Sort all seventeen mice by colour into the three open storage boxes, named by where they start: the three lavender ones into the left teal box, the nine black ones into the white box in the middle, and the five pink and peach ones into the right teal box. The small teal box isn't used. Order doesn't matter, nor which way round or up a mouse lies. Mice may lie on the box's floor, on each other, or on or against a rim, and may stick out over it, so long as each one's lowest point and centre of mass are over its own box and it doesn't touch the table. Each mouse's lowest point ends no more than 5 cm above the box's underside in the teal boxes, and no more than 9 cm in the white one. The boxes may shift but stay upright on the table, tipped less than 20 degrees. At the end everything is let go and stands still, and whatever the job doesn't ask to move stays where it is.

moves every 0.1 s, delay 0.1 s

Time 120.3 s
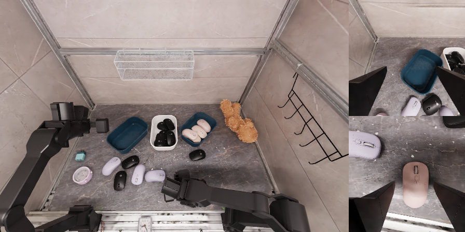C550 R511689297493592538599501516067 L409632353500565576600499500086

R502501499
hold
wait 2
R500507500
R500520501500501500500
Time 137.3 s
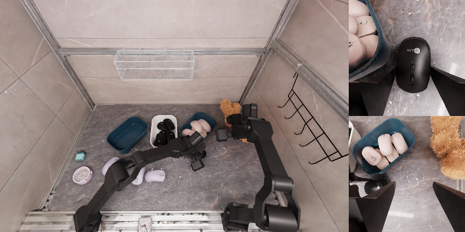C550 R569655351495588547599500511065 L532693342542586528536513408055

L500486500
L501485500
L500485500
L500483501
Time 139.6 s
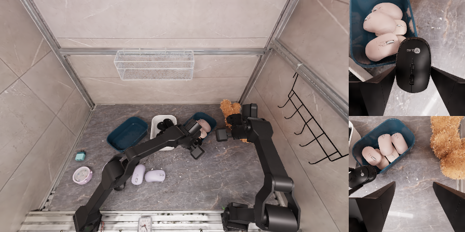C550 R569655351495588547599500511065 L524679351535587535565504424055

L469500529494469496490
L466501530494467495490
L464500531495465494490
L464499529496465494490
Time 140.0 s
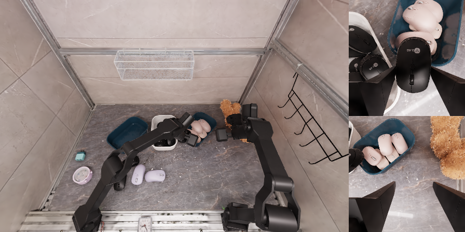C550 R569655351495588547599500511065 L511678363523588541591495459055

L463499527497465494490
L462499525498466493490
L463499523498467493490
L464498521499469494490
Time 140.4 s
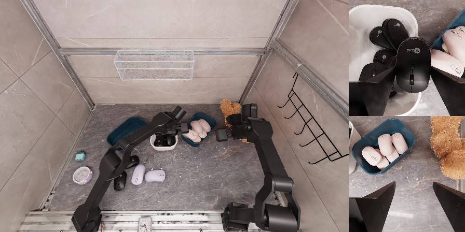C550 R569655351495588547599500511065 L497678374509589546599487506055

L468497519500472494490
L470499516500475495490
L475499513501478495490
L478500510501482497490
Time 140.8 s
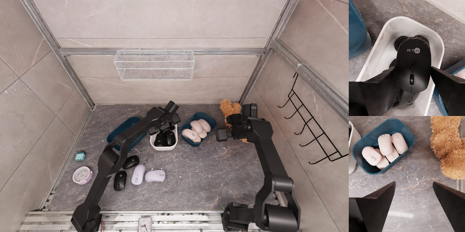C550 R569655351495588547599500511065 L483677381496588547587480545055

L484500506501487498490
L491499504501492498490
L497500501500497499490
hold
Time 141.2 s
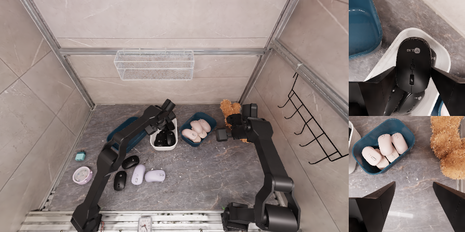C550 R569655351495588547599500511065 L478677383492588548580477555055

hold
hold
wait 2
L500509501499500501490
L501524501496500502490
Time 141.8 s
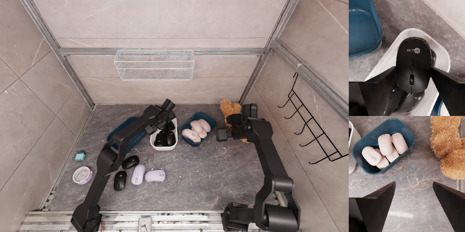C550 R569655351495588547599500511065 L478677383492588548580477555055

L501528500495500502490
L501517500497500501490
L500504500
hold
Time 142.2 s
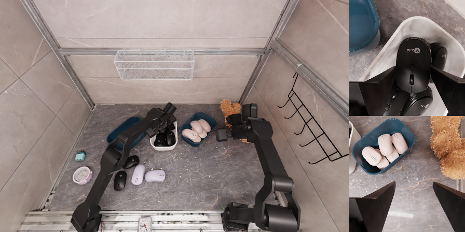C550 R569655351495588547599500511065 L479685383490590543581482556055

hold
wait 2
L499499500500500500516
L500499500500500500516
L499493500501500500512
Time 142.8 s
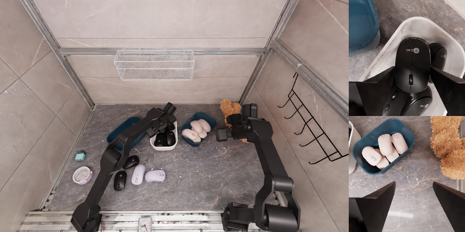C550 R569655351495588547599500511065 L479685383490590543581481556065

L501487500
L501485500502500499500
L500490500
L500497499
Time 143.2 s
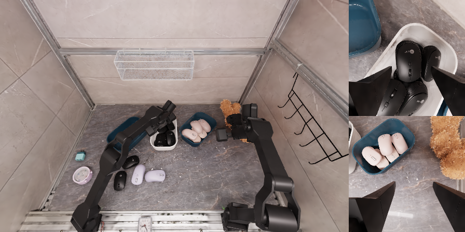C550 R569655351495588547599500511065 L479680383491589545580479556069

hold
hold
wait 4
L497499499500502501500
L495498498499505502500
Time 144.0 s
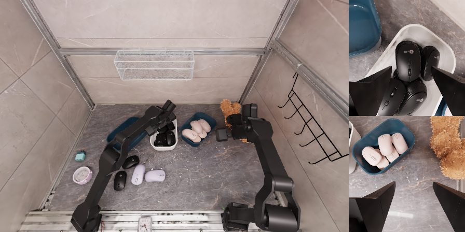C550 R569655351495588547599500511065 L479679383491589545581479555069

L492497497498508502500
L489497495497510503500
L487495493497512503500
L484495491497513504500
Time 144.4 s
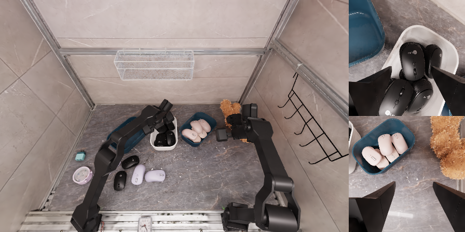C550 R569655351495588547599500511065 L475678381494590544587483546069

L483495490497515504500
L481496487497517505500
L480496485497519505500
L478496483498520505500
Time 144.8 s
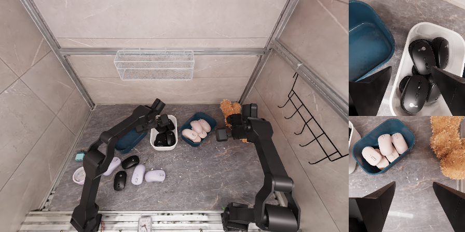C550 R569655351495588547599500511065 L468675377498591541596490527069

L478498481498521505500
L477499479498522505500
L477500477498523505500
L476501475499523505500
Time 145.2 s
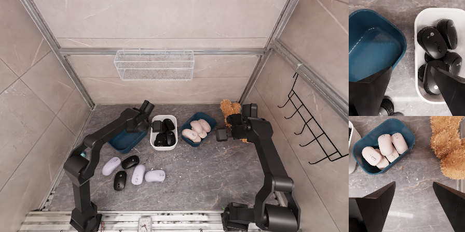C550 R569655351495588547599500511065 L460674369504593537600496498069

L477502473500523505500
L478504472500523504500
L480506471500523504500
L481507470501522503500
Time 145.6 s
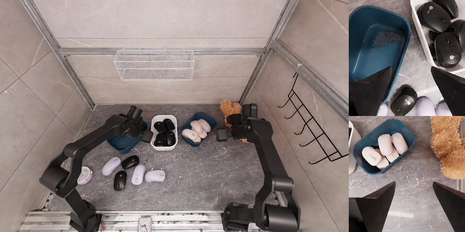C550 R569655351495588547599500511065 L450674358511593534594501467069

L482508470502522503500
L483509472503521503500
L485509472503520503500
L487510473503519503500
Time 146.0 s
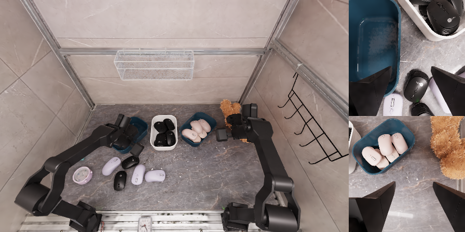C550 R569655351495588547599500511065 L443677346518593533580506440069

L488510476503517502500
L490510477502515502500
L492509480502513502500
L494508483502511501500
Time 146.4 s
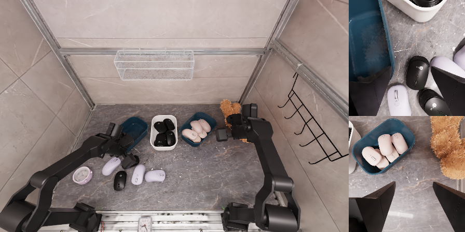C550 R569655351495588547599500511065 L439680337523592531564510424069

L495508487502509501500
L496506490502507501500
L497503494501504500500
L500501497
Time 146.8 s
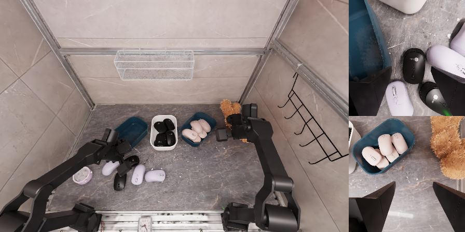C550 R569655351495588547599500511065 L437683332525592531555513417069

hold
hold
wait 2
L500510501
L500531502
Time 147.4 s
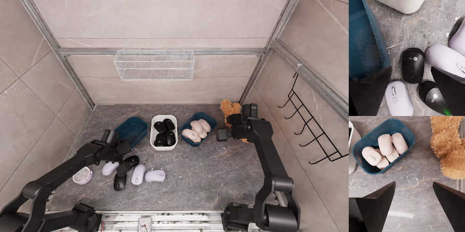C550 R569655351495588547599500511065 L437683331526591531554513417069

L499548500
L499542497
L500520498
L500505500
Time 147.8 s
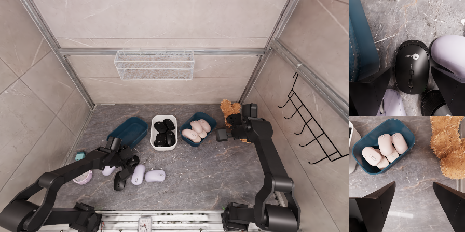C550 R569655351495588547599500511065 L437697331526591531554513417069

hold
hold
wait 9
L500500500500500500478
L500500500500500500478
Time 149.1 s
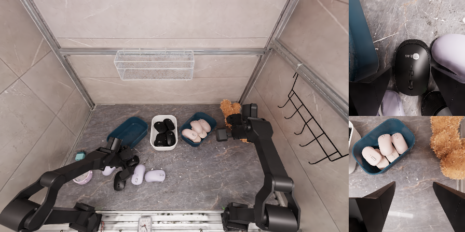C550 R569655351495588547599500511065 L437698331526591531554513417064

L500500500500500500488
L500500500500500500492
L500493500500500500492
L500488499500500500492
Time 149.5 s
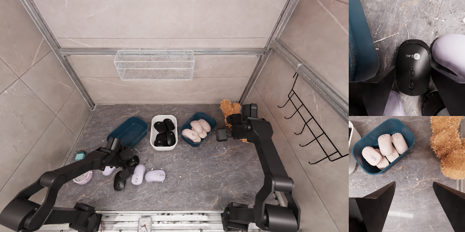C550 R569655351495588547599500511065 L437698331526591531554513417056

L500484501
L500484501
L500487501
L500487500
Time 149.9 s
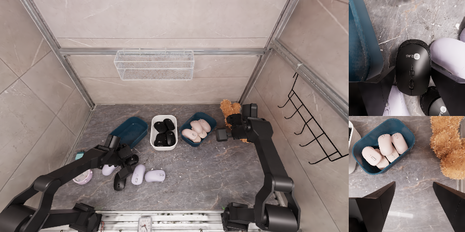C550 R569655351495588547599500511065 L437693331526592531554512417056

L500486500
L500484501
L500483501
L500487501
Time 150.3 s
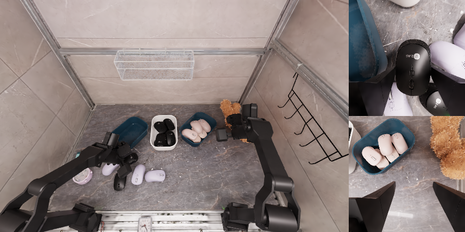C550 R569655351495588547599500511065 L437687331526592531554512417056

L500493501
hold
hold
hold
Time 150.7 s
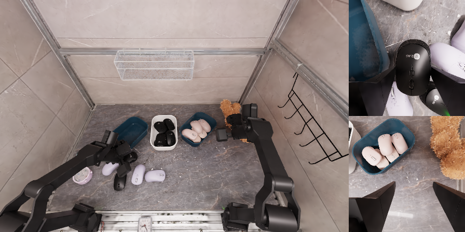C550 R569655351495588547599500511065 L437685331526591531554513417056

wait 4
L501499502
L504496509500499500490
L509492518501497500490
L515488528502496500490
L519487535502495500490
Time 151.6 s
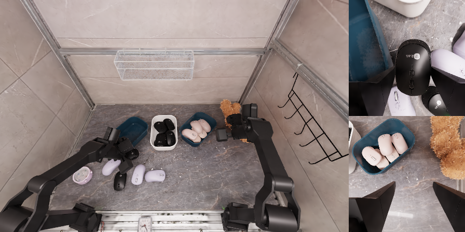C550 R569655351495588547599500511065 L440682336526591532556513418055

L524486542502494500490
L529486546503493500490
L534486548504492499490
L537489548504492498490
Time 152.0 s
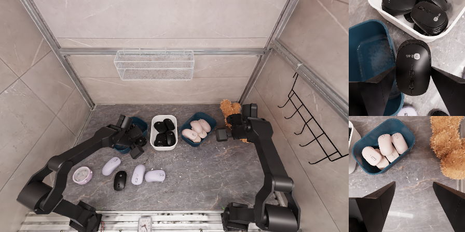C550 R569655351495588547599500511065 L450677353522590538562517424055

L541493546504492498490
L543495543504492497490
L544498539504492497490
L543500534504493497490
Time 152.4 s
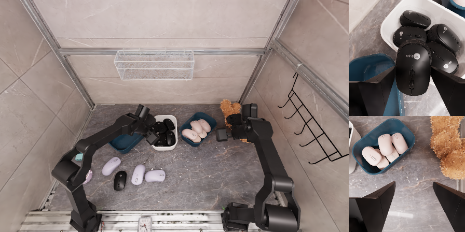C550 R569655351495588547599500511065 L466675371520587545571519432055

L539503529504493497490
L535504523504494497490
L529504517503495497490
L521503512502497498490
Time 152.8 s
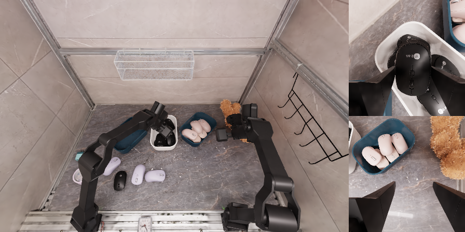C550 R569655351495588547599500511065 L482677382520584551577519439055

L513503507
L504502503
hold
hold
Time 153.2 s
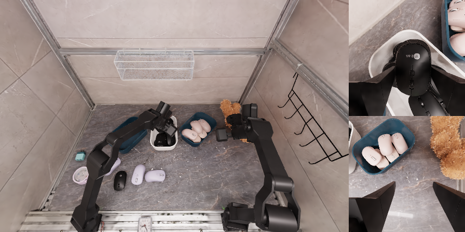C550 R569655351495588547599500511065 L486678384520583553578519441055

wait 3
L501505500498499501490
L499513500495499503490
L499515501494499504490
L500509500496500502490
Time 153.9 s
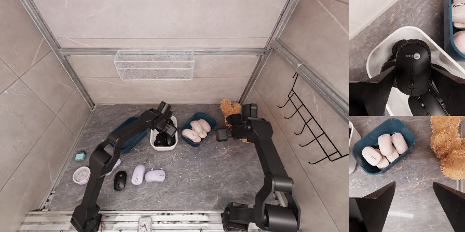C550 R569655351495588547599500511065 L486681384517585549578519441055

hold
hold
hold
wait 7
L499500500500500500515
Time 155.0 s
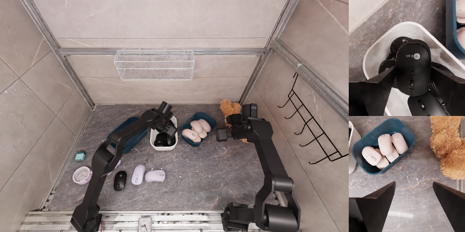C550 R569655351495588547599500511065 L486682384516587547578518440055

L499500500500500500515
L500495500504500498511
L501489500507500496500
L500491500505500497500
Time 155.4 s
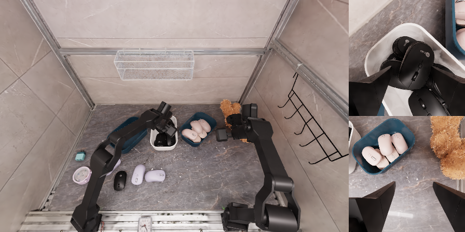C550 R569655351495588547599500511065 L486681384518585550579518441068

L500491499505500496500
L500488500507500495500
L500492500506500497500
L500496500
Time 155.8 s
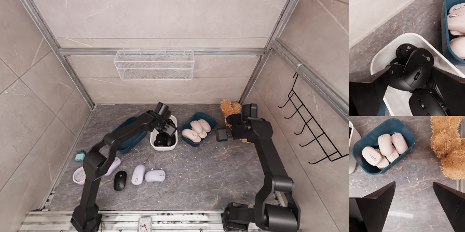C550 R569655351495588547599500511065 L486676385522579557580519443068

hold
L500502499
hold
L499502500
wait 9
L493500498499500501500
L474501495496500503500
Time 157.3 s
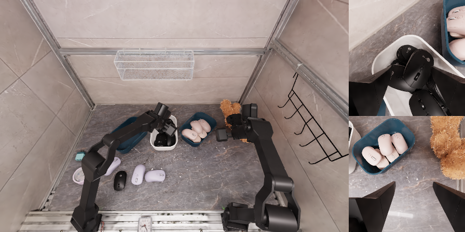C550 R569655351495588547599500511065 L486676384523578558580519443068

L448501489493499506500
L426503480490499508500
L412506467487499510500
L407509453484499509500
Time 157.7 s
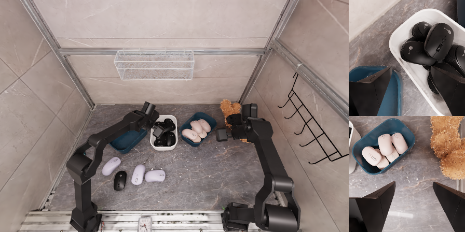C550 R569655351495588547599500511065 L464677378515586549579520442068

L409510440483499507500
L416511430482499505500
L429513424483499503500
L445512426484499500500
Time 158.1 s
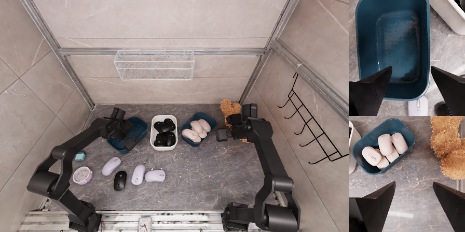C550 R569655351495588547599500511065 L429680354506596528578513439068

L461512434486499498500
L475509448490500498500
L486506468495500499500
L495502487
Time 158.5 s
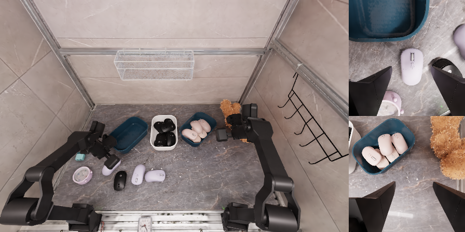C550 R569655351495588547599500511065 L414683330508599511579501439068

L499500498
hold
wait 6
L500509501
L500527502
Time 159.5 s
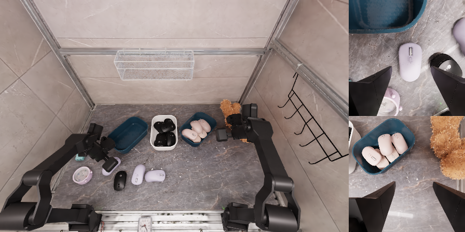C550 R569655351495588547599500511065 L414684328508599511579500439068

L500542500
L500537498
L499518498
L500504500
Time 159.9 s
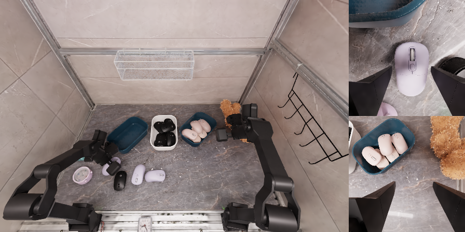C550 R569655351495588547599500511065 L414697328508599511579500439068

hold
hold
hold
L499500500499500500475
L499500500499500500475
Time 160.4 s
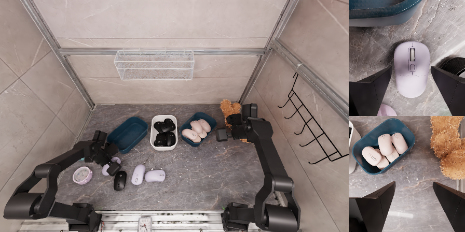C550 R569655351495588547599500511065 L414697327508599511579500439062

L501500501500500499487
L500499501500500500491
L500494500500500500491
L500488500500500500491
